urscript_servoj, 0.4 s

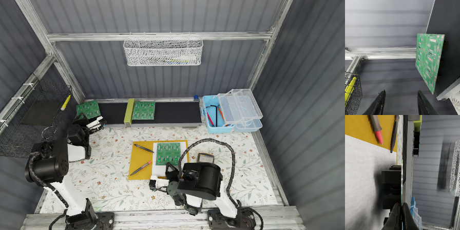R joints 70 120 19 85 53 -75, 234 -37 56, 94 28 -19, 19 1 98, 2. L joints 12 107 40 62 -5 89, 475 424 158, 95 30 -9, -8 -3 -100, 42. Camera -118 -56 891, 63 -1 -78, -3 -100 -1
servoj([1.2205, 2.0905, 0.3292, 1.4856, 0.9261, -1.3081]) # right
rq_move(248) # right
servoj([0.2166, 1.8672, 0.6946, 1.0889, -0.0905, 1.5522]) # left
rq_move(138) # left

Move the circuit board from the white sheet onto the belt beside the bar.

servoj([1.2042, 1.8357, 0.3351, 1.2816, 0.9102, -1.4588]) # right
rq_move(255) # right
servoj([0.2166, 1.8672, 0.6946, 1.0866, -0.0906, 1.5522]) # left
rq_move(135) # left
